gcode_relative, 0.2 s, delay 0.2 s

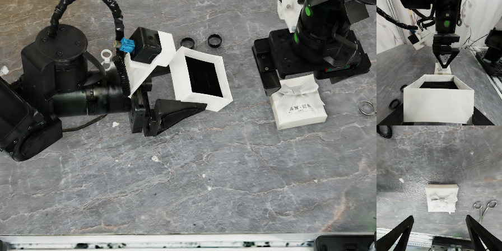R 241 -200 75, -1 2 -100, 18 -98 -2, 92. L 230 -46 89, 19 -96 -21, -98 -19 0, 68. Camera -113 -55 692, 42 2 -91, 0 -100 -2

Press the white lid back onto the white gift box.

T1 G91 G1 X0.0 Y0.0 Z0.0 A0.0 B0.0 C0.0 S92.9
T2 G91 G1 X0.0 Y0.0 Z0.0 A0.0 B0.0 C0.0 S64.3
